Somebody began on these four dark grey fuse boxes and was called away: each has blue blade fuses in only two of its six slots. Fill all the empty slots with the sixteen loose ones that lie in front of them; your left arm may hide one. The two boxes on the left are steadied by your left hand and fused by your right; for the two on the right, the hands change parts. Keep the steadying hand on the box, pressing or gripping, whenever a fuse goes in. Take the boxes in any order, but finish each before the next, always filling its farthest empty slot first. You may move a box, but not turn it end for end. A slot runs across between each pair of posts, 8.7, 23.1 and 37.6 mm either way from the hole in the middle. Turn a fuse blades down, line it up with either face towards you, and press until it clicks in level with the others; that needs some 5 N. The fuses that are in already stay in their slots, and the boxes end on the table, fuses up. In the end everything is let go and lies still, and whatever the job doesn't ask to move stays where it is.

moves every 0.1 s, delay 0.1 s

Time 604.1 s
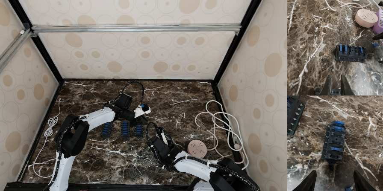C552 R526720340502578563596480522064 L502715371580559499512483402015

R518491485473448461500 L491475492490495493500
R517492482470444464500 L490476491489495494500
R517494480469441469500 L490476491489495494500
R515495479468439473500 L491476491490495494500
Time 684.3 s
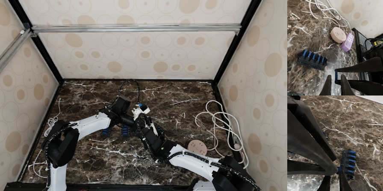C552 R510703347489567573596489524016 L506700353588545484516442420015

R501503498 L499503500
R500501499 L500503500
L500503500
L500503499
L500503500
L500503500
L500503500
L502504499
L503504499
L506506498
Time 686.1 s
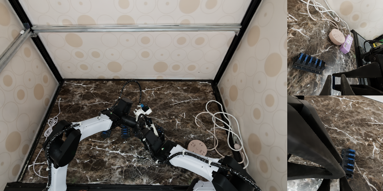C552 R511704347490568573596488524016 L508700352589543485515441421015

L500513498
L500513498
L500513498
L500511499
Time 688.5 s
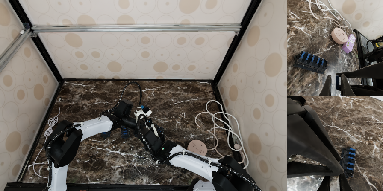C552 R511705346490569572596488525016 L509703352589544486517442421015

R498497502 L501502496
R498497502 L501502496
R499497502 L501502495
R499497502 L501502496
R499498502 L501502496
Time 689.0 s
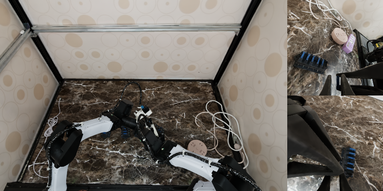C552 R511705346490569572596488525016 L509703352589544487517442421015

R498497502 L501502496
R498497502 L501501496
R498497502 L501502496
R499497502 L500501496
R499497502 L500501496
R499497502 L500501496
R499497502 L500501497
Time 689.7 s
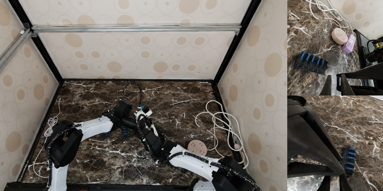C552 R511705346490569572596487525016 L509703352589544487517442420015

R499497502 L501500497
R499497502 L501500497
R499497502 L500500497
R499497502 L500500497
R499497502 L501500497
R499497502 L500500497
R499498502 L500500497
R499498502 L500500497499501500494
R499498502 L500500497499501500494
R499498502 L500500498499501500493
R499498502 L499500498499501500494
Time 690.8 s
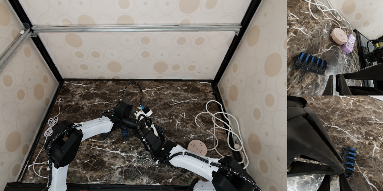C552 R511705346490569572596487525016 L509703352589544487517442420008

R499498502 L499501499499500501495
R499498502
R499498502
R499498502
R499498502 L499501500499500501504
R499498501
R499498501
R499498501
R499498502
R499498501
R499498501
R499498501
R499498501
R499498501
R499498501
R499498501
R499498501
R499498501501501501540
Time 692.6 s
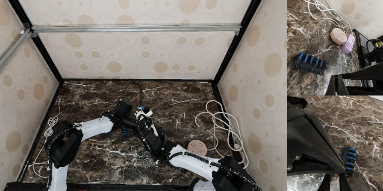C552 R511705346490569572596488525016 L509703351589544486516442420004

R499498501501501501540
R500500500500500500538
R500501499499500500515
R500501499499500500508
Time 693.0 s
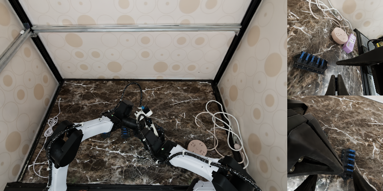C552 R511704347490568573596487525065 L509704352588545487517442420004

R500502499
R500502498
R500502498
R501502496 L500497500
R501503493 L499496500
R508503491497501500500 L499494502
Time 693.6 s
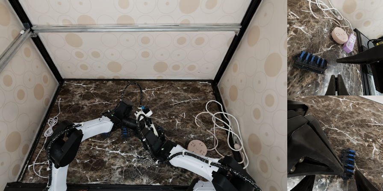C552 R511704347490568573596487525069 L509704351588545487518442420004

R516504489495501500500 L499492503501501499500
R540504500487501498500 L501493503505502500500
R562507510478501495500 L502497502509502501500
R580512522466501493500 L503504499513503503500
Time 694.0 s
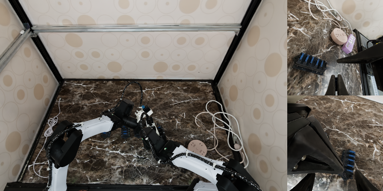C552 R514703348487569571596491526069 L510702353589545488517444419004

R579512527459499494500 L504510493515505505500
R574519527454502495500 L500519484512507508500
R552528517450499503500 L502521477511509509500
R507561475436490514500 L505503504523505502500
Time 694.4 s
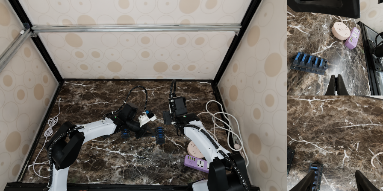C552 R541693374497579561599495512070 L512708345583553485515452413004

R481580448427489523500 L504493526530500499500
R462579432429493530500 L502492536532498499500
R450568426434497533500 L504492536533498499500
R450554420443500530500 L507490534533499498500
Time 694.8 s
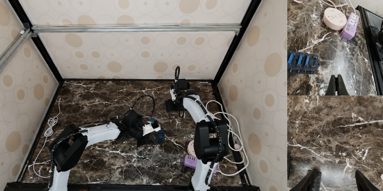C552 R541706387482593531598514516070 L514713339578560484508465407004

R455543421450502525500 L508490533532500498500
R465535422457501518500 L508489537529498497500
R471531425462500513500 L508488541526497496500
R476532426464499510500 L508488543522495495500
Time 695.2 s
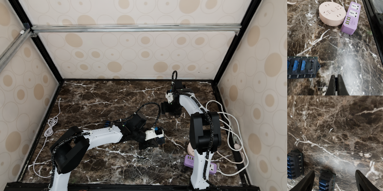C552 R532714385466593516594532510070 L516717337574566489502481402004

R480536426465498508500 L510487545519494493500
R483539425465498507500 L511483546517494492500
R484539426465498506500 L513479547516494491500
R485537426465498506500 L514475547516493490500
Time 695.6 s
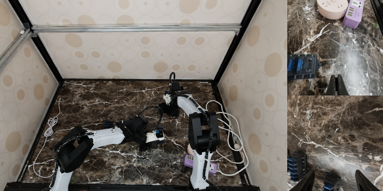C552 R529716384464592516593535509070 L516722337572569490501484401004

R487535427465497506500 L514472546516493489500
R489532426465497506500 L512470545516493489500
R491531426464497505500 L511469544516493490500
R491530425464497505500 L510469544515493490500
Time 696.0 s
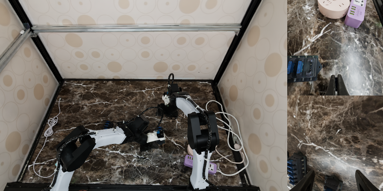C552 R528718385463591517593536510070 L517723338572569490501485401004

R492530424464497505500 L510469544515493490500
R492529425464497505500 L510469543515493490500
R492528425464497505500 L510471538514495490500
R493525428466497504500 L506478530511496492500
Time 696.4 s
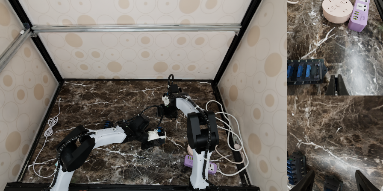C552 R527720383462592514593537509070 L519720342574567495502491400004

R495515435470498504500 L503485521507497494500
R498504446475499503500 L503490511505498496500
R501499457479499501500 L504492503503500497500
R503498463482500500500 L503494500
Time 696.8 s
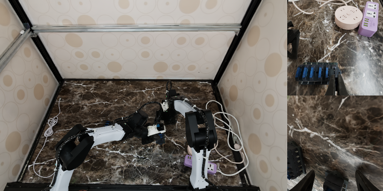C552 R525725375458591501591542506070 L519717348577564503506498400004

R505499467484500498500 L502496498
R505499472487500498500 L501497497
R505499477489500497500 L501498497
R505499481491500498500 L500498498
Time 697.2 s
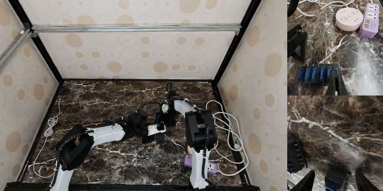C552 R524725371457590494590543503070 L520717349578563504506499400004

R504499484492500498500 L500498498
R504499488494500498500 L499498498
R503499493497500499500 L500498498
R502499497 L499498499
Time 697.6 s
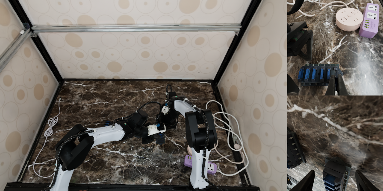C552 R525725367458590488591542500070 L520717349578563504506499400004

L499498499
L499498499
L500498498
L500498498
L500498498
hold
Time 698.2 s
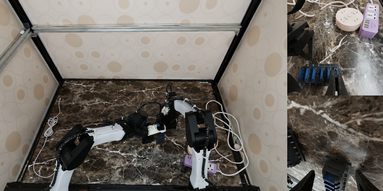C552 R525725366459590487591542499070 L520716349578563504506499400004

hold
hold
L499502499
L499502499
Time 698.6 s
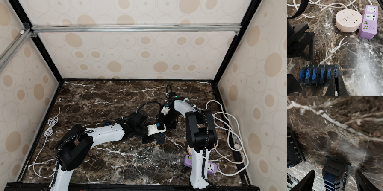C552 R525725366459590487591542499070 L520716349578562504505499400004

R499501501501499499494 L499502499
R498502500501499499494 L499503499
R497503500501499500489 L500503500
R496505500500499500489 L500503500
R496504500500499500489 L502503501
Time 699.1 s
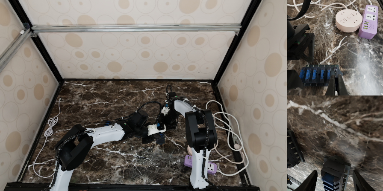C552 R525726366459590487591541500058 L520716349578562504505499400004

R496503501500500500489 L504503501
R497503501500500500489 L507504502499499501500
R498503500500500500489 L508504504
R498503500500500500489 L510504504
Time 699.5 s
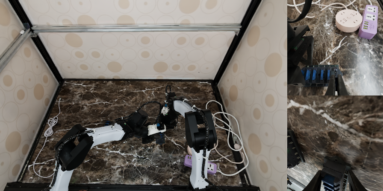C552 R525726366459590488591541500045 L520715349578562504505499400004

R498503500500500500494 L511507504
R498503500500500500494 L509512502498499503500
R498503500500500500494 L508516501497499503500
R498503500500500500504 L505519501496498504500
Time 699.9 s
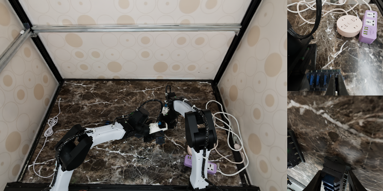C552 R525726366459590488591541500044 L522712350579561504505501400004

R499503500 L504520501496498504500
R499503500 L503519501497498504500
R500503499 L504517502497498503500
R500502499 L504517502498498503500
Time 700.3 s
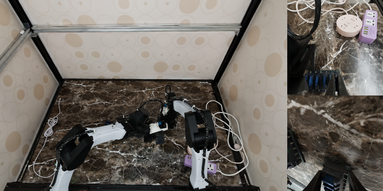C552 R524726366459590488591541500044 L523713350579561504505500400004

R500502499 L503515501498499503500
R500502499 L501510501
R500502499 L500502502
R500502499 L500498502
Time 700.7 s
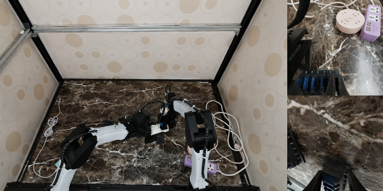C552 R524726366459590488591541500044 L523717350577563503506497400004

R500502499 L500498501
R500502499
R500502499
R500502499
R500502499
R500502499
R500502499 L499499500
R500502499 L499499499500499500500
R500502499 L498499499
R500502499 L498499498
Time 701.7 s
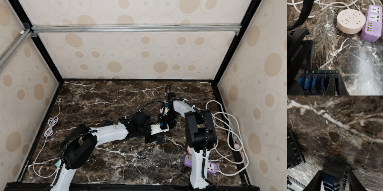C552 R524726366459590488591541500044 L523717350577564503506498400004

R500502499 L498500498
R500502499 L498499497500499499500
R500502499 L498499497
R500502499 L498499497
R500502499 L499497498
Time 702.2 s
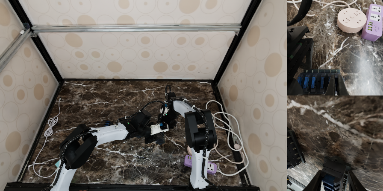C552 R524726366459590488591541500044 L523718350577564504507497400004

R500502499 L499496499
R500502499 L500494499
R500502499 L501492500
R500502499 L501492500
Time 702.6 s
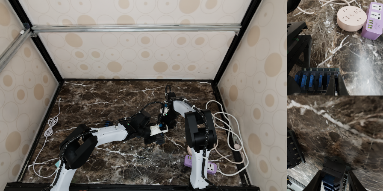C552 R524726366459590488591541500044 L522719349577564504508497400004

R500502499 L502494500
R500502499 L501498500
R500502499
R500502499 L499502500
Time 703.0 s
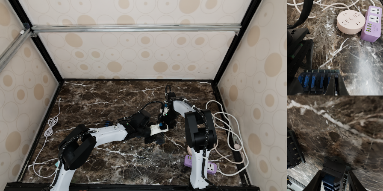C552 R524726366459590488591541500044 L523717349578563505507498400004

R500502499 L499502500
R500502499 L499502500
R500502499 L499502500
R500502499
R500502499
R500502499 L499502500
R500502499
R500502499 L500507500499500502500
R500502499 L500512501
R500502499 L499516500498500503500
R500502499 L499521499497500504500
R500502499 L494530497495500507500
R500502499 L490538494494499510500
R500502499 L488540494493499510500
R500502499 L487538494493499510500
R500502499 L495522497497500505500
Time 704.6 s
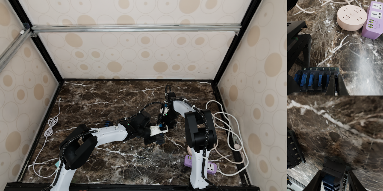C552 R524726366459590488591541500044 L522719349576565504508497400004

R500502499 L501509500499501500500
R500502499 L501510500
R500502499 L501510500
R500502499 L501510500
R500502499 L501511500
R500502499 L501511500
R500502499 L501510500
R500502499 L501511500
R500502499 L500509499
R500502499 L501504499
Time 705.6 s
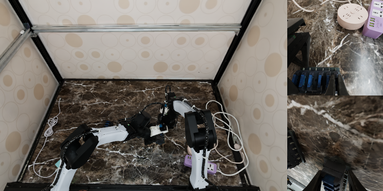C552 R524726366459590488591541500044 L522721349576565504508497400004

R500502499 L500504499
R501502499 L500502499
R500502499
R500502499
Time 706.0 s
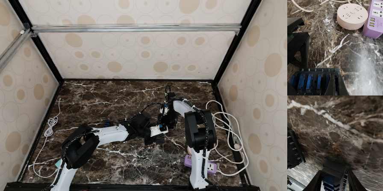C552 R524726366459590488591541500044 L523721349576564503507496400004

R501502499
R501502499
R500502499
R500502499 L498501500
R501502499 L499501500
R501502499
R501502499 L499501499
R501502499 L475544483491498515500
R501502499 L451587466481497530500
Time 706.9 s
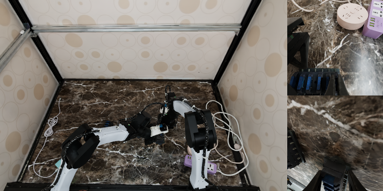C552 R524726366459590488591541500044 L523721349576565503507496400004

R501502499 L429610460478494540500
R501502499 L408631454474492550500
R501502499 L392642435468493558500
R501502499 L378651417462495565500
R501502499 L380645416463495563500
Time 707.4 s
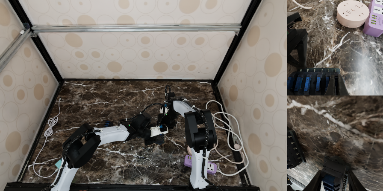C552 R524726366459590488591542500044 L523723349576565502507495400004

R501502499 L381639428466493562500
R501502499 L383637436469492561500
R501502499 L383637430468493561500
R501502499 L383638424466494561500
R501502500 L383638425466494561500
R501502500 L382638428467493561500
R501502500 L422596454478495541500
R501502500 L463554479489496521500
R501502500 L483525490496498509500
R501502500 L503494501503500497500
R501502500 L501498500
R501502500
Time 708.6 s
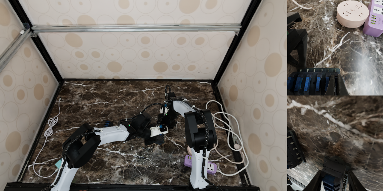C552 R524726366459590488591542500044 L523723349576565502507495400004

R501502500
R501502500
R501502500
R501502500
R501502500
R501502500
R501502500 L498501500
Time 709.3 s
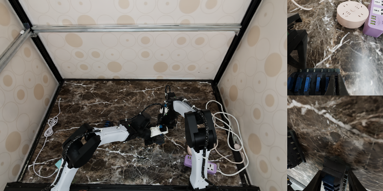C552 R524726366459590488591542501044 L523723349576564502507496400004

R501502500
R501502500
R501502500
R501502500 L498501500
